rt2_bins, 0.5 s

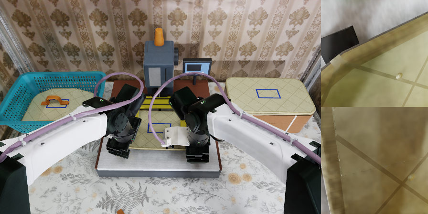R 390 -92 90, 28 -6 -96, 96 0 28, 65. L 409 119 94, 37 0 -93, 89 -28 36, 67. Camera 8 -4 704, 66 3 -75, 2 -100 -2

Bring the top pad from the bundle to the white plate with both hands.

0 117 126 149 128 105 126 56 118 134 152 127 104 120 59
